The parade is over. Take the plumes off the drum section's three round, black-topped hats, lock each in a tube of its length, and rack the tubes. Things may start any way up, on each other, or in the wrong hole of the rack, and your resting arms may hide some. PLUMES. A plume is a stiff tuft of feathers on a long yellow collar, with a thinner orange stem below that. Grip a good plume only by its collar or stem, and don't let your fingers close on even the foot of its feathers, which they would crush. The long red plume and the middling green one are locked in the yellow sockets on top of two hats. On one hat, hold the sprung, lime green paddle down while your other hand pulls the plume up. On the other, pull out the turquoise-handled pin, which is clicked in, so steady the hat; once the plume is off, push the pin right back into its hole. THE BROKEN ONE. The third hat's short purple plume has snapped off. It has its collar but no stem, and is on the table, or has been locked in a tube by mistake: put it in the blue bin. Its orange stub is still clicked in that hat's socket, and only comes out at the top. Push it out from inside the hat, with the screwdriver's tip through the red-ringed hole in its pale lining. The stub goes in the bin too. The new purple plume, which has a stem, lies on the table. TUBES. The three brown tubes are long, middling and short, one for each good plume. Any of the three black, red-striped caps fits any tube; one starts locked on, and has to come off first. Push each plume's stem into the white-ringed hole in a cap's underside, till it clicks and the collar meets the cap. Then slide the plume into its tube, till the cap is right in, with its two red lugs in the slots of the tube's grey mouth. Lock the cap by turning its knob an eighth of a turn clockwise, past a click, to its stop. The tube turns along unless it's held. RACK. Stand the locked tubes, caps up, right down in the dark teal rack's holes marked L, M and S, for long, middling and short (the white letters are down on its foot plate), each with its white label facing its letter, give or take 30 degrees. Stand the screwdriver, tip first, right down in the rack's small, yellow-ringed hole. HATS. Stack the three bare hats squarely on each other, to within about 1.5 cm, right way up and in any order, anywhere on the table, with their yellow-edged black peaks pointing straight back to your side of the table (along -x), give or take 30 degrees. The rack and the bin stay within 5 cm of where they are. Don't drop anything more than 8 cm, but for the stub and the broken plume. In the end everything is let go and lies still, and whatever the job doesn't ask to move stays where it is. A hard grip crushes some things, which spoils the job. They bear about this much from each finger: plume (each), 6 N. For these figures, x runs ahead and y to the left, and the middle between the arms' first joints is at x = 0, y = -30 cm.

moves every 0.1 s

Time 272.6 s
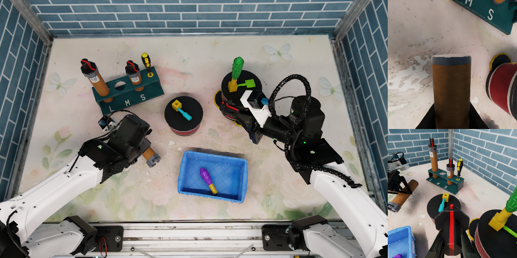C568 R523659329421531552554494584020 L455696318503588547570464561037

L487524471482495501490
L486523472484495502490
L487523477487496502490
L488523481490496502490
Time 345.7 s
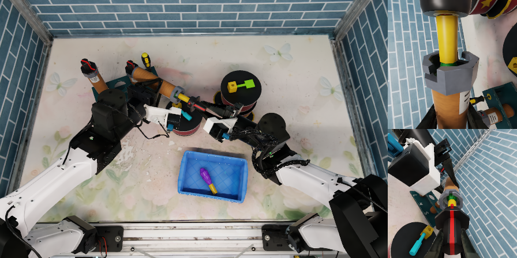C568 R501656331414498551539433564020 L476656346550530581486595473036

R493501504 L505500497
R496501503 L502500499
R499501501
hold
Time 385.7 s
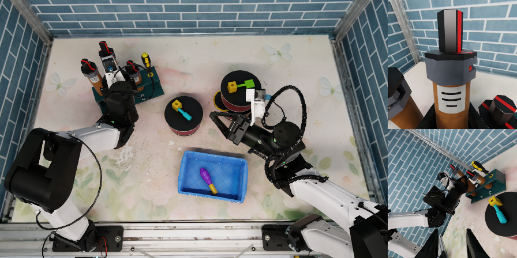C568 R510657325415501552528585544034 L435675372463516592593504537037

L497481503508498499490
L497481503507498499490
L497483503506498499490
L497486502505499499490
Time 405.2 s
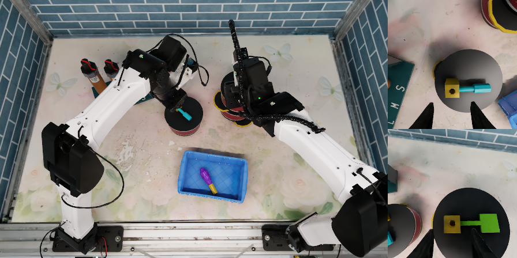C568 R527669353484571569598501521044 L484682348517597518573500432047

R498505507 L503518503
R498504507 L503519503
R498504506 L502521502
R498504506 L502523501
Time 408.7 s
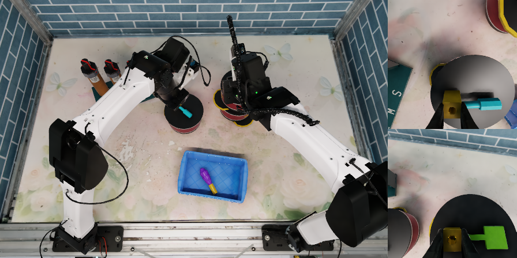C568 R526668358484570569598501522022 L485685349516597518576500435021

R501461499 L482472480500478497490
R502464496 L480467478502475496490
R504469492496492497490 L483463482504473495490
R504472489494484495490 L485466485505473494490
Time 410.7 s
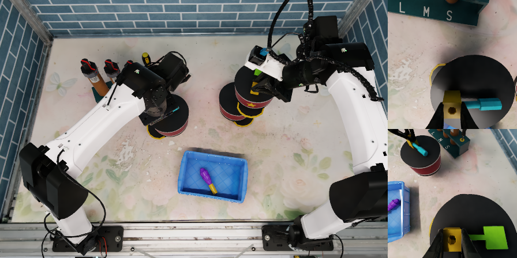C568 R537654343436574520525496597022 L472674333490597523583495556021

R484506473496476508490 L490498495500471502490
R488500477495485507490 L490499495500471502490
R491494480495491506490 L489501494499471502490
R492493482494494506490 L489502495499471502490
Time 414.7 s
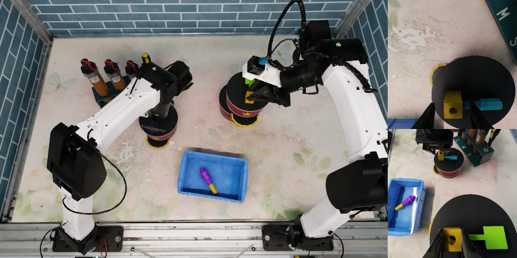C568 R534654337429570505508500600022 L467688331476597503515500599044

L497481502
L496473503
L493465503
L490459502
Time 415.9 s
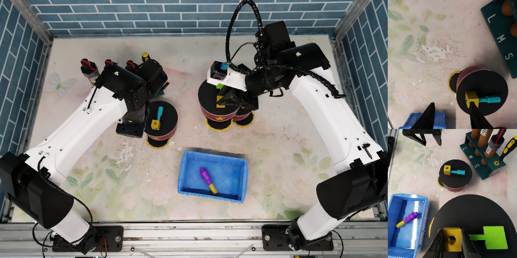C568 R512655333431572502504501600022 L455674321481598509514494599044

R472495496501504500490 L495494497511502492500
R470495498502504501490 L495499495511503491500
R464496498503504501490 L490503487510503491500
R470496497503503502490 L495497495510503492500
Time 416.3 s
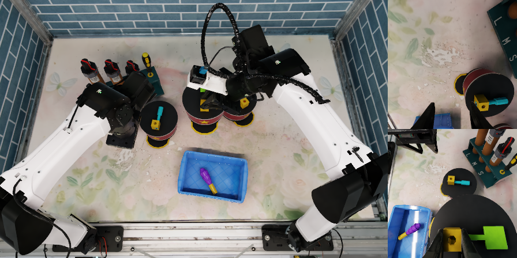C568 R501654330431572502504501600022 L450675315485598514515489598044

R470497500503502502490 L497499497511504492500
R468498503502502502490 L496506494511504493500
R461500503503501502490 L491512486510505494500
R467500504503500502490 L496504494510504494500
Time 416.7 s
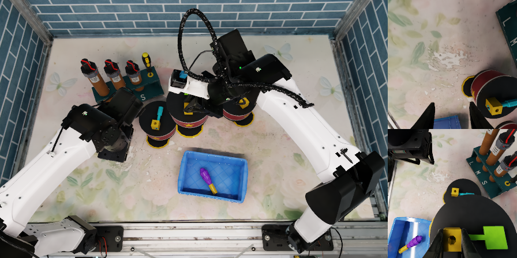C568 R491654328430572501502500600022 L446678309489598519518484597044

R466500507503500502490 L500505496510505496500
R465499510503501503490 L502511494509506499500
R460499511503500503490 L499517487507507501500
R466500507503500503490 L500511492508506501500
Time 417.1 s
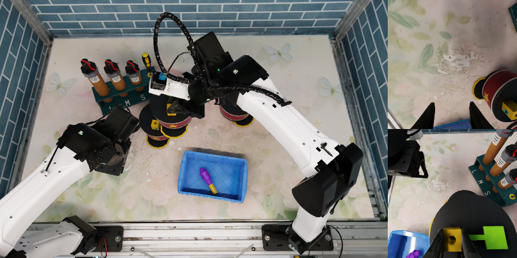C568 R480655328430571500499500600022 L445684302490597520523482596044

R473504508502500502490 L501508499509505501500
R480506511 L502508503509504502500
R481506513502502502490 L502509503508504503500
R482507511 L502507504508503503500
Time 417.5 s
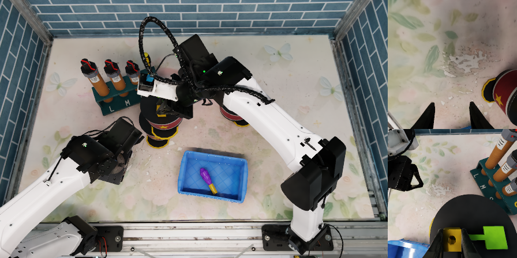C568 R474658328430572498499501600022 L444688299488597522528482594044

R483505510501501502490 L501504505508502502500
R485502510502501502490 L501502506508502501500
R487500510502501503490 L501502506507501500500
R489501508502501502490 L502502506507501500500
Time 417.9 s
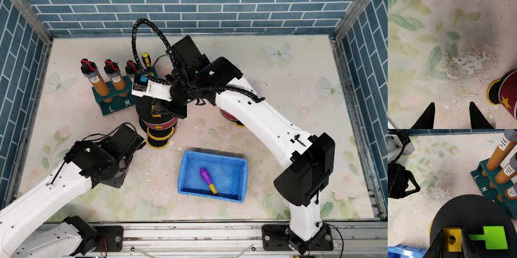C568 R470660329430572498499502600022 L444691298487596523530482594044

R489502507502500502490 L502502505507501501500
R488502508502500502490 L502502505507501501500
R490501507502501502490 L502500507507501500500
R493499507502501502490 L502498508507500499500
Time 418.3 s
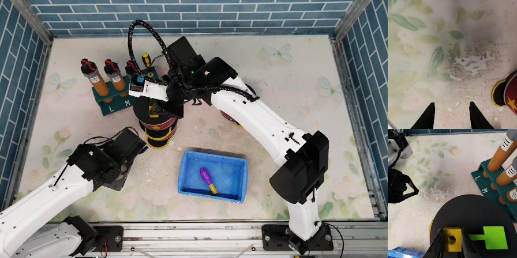C568 R468662330430572497498503600022 L444693297486596524532482593044

R495498506503501502490 L502496509507500499500
R495497507503501503490 L502496509506500499500
R495497507503501502490 L502496508506500499500
R496498506503501502490 L502496508506500499500
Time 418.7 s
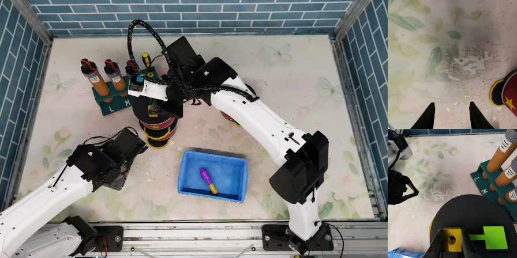C568 R468661330430571498499502600022 L444692297486596526532480593044

R497499505 L501497507505500500500
R497499504 L501498505503500500500
R499500502 L501499503
hold
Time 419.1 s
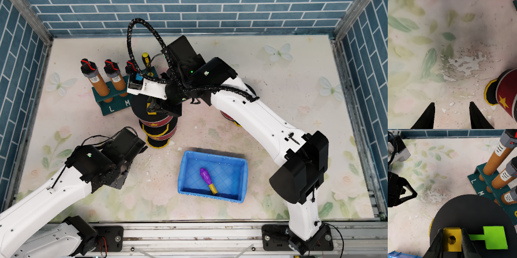C568 R467660331429570500499500600022 L444691299486595529532476592044

hold
R500502500
R500502500
hold
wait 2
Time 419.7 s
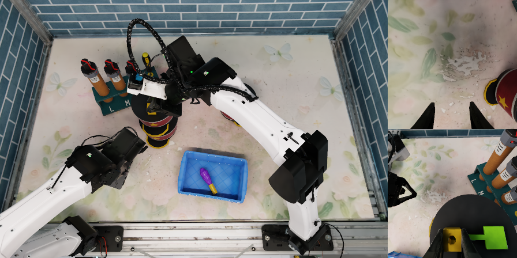C568 R467661332429570500499500600022 L444691299486595529532476592044

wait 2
R500503497
R500507495
R501512496
R502513496
R501508499
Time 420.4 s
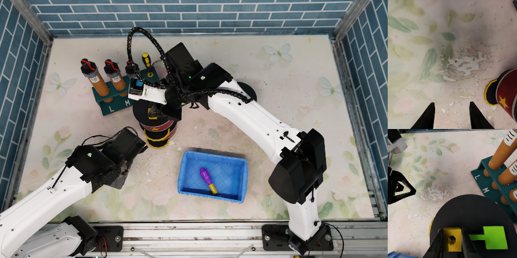C568 R467667330430572498499502600022 L444692299486595529532476592044

R501504500502500503490
R501500500502500503490
R502498500502500503490
R501496500502500503490
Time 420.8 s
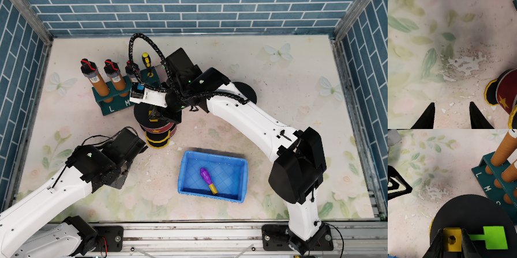C568 R467671331430572498499502600022 L444692299486595529532476592044

R502497499502500503490
R503497498
R504498498
R505499499
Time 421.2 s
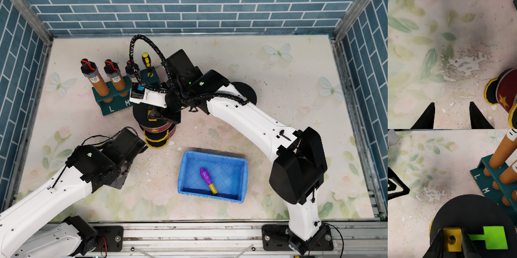C568 R466672331429570499499500600022 L444692299486595529532477592044

R505499499
R505499499
R505499498
R505499498
R504499498
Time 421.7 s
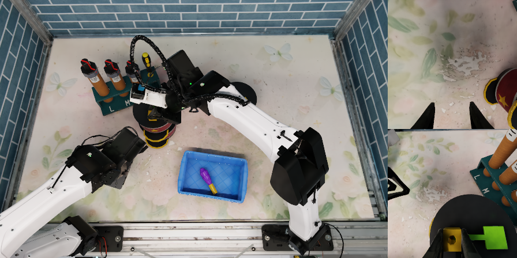C568 R466672331428570500499500600022 L444691299486595529532476592044

R503500497
R503500498
R503500498
R502500498
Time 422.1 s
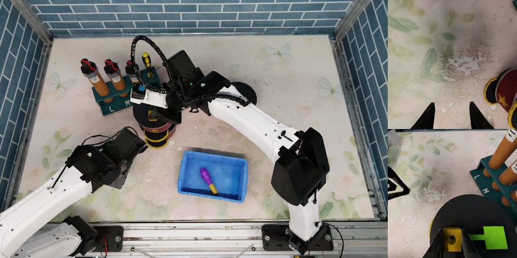C568 R466671331428570500499500600022 L444691299486595529532476592044

R502500498
R502500498
R502500498
R502500498
R502500498
R502500498
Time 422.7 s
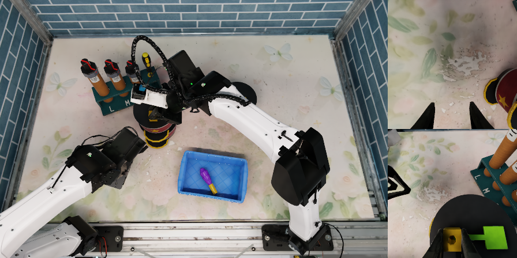C568 R466671331428570499499500600022 L444691299486595529532476592044

hold
hold
hold
hold
hold
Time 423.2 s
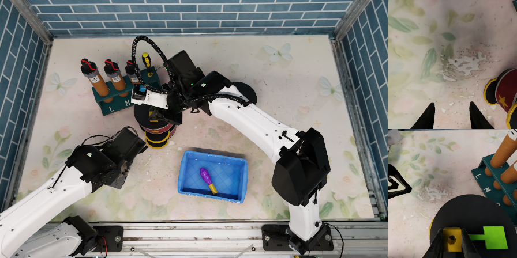C568 R467672330429570499498500600022 L444691299486595529532476592044

R499500501500500500524
R499500501500500500524
R499499501500500500517
R498498503
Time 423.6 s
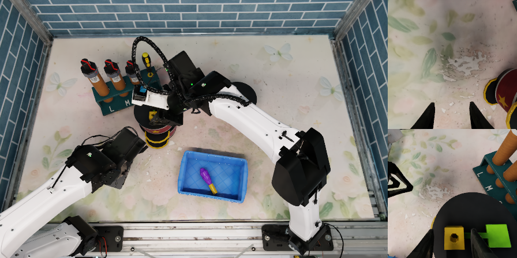C568 R468672330430571498498502600045 L444691299486595529532476592044

R497497503
R497497503
R500493503
R503489503
R509482503
R513475503
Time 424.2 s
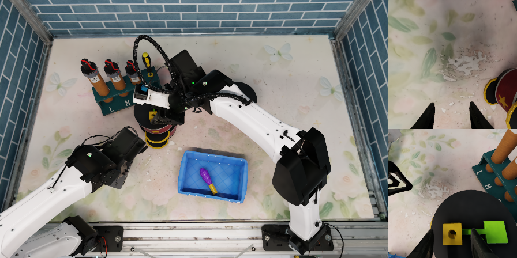C568 R469672331430572498500502600045 L444691299486595529532476592044

R519465501
R523456499502499502500
R527459495504502504500 L498492512502505502500
R530468493505506505500 L496483525503511503500
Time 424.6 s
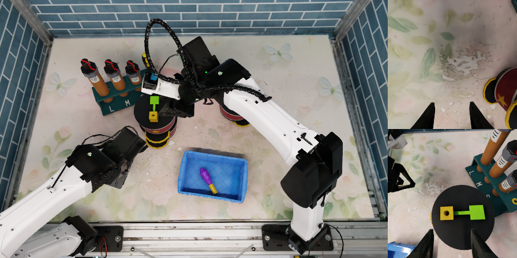C568 R477661332429570502502500600045 L445690300487595530534476591044

R529480491505508504500 L494478532503514504500
R527489498505512505500 L492476536503518506500
R525495508506515506500 L493476535503521508500
R524499512505515506500 L495479531502520508500
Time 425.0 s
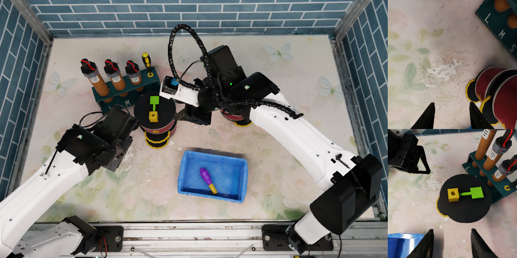C568 R487659328427568510512498599045 L443682312488593535547474585044

R525500517505517507500 L496479532503521508500
R527501519505518509500 L496478534503522509500
R524501518504516508500 L496481530503519508500
R527503519504516509500 L498481532504520508500
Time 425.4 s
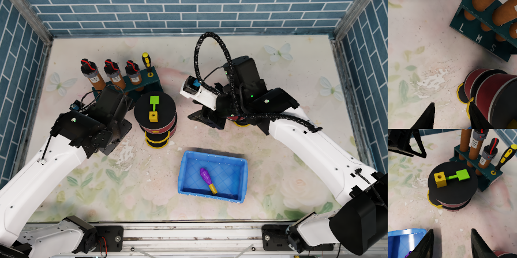C568 R497662330426564522528498596045 L443676321488591539563476574044

R528504519505517509500 L500481534504520508500
R528507516504515508500 L500483534504518507500
R529507515504515508500 L504483537505519507500
R530506517505515508500 L506484538506519507500
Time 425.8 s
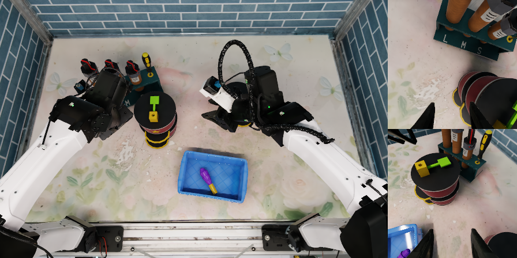C568 R508667333427560534542500591045 L443671330489590543576480562044

R530508514504515508500 L508484539507518507500
R532509514504515507500 L510484543507518507496
R532509513504515507500 L512483546507519507500
R531509513504515506500 L513484546507518506500
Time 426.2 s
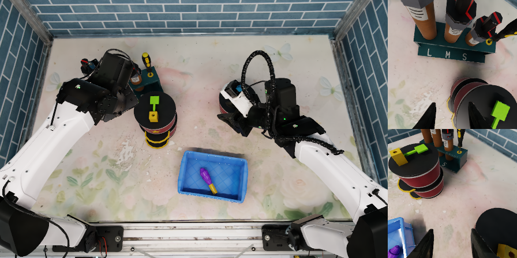C568 R520673335431557544556503583045 L448668342491588547587484547041

R531508512505515505500 L514486546508518506500
R532508512506515504500 L515487546507518506500
R533508512506516503500 L516487546507518506500
R532508514506517502500 L516489548507518507500
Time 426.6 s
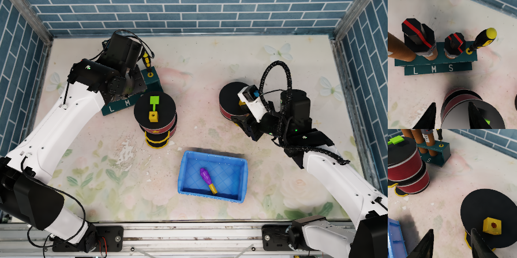C568 R530678336436554554567505574045 L453665354494586551594488531041

R530507515506517501500 L515492546507518507500
R527506515506516500500 L514494544507516507500
R521502514506513500500 L509494534506512505500
R516502515506512500500 L506496530506510504500
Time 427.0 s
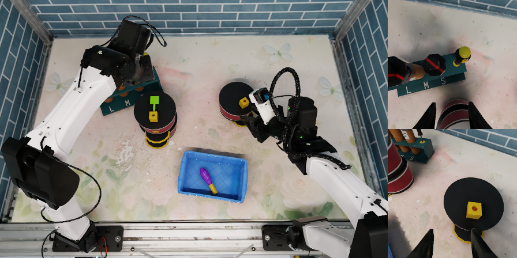C568 R538682338444554563576504565045 L458666364497585553599494516041

R512502515506511500500 L503497527505509504500
R511504515505510500500 L503499527505509503500
R511505514504510500500 L502500525505508503500
R510506513503509500500 L501499522505506502500
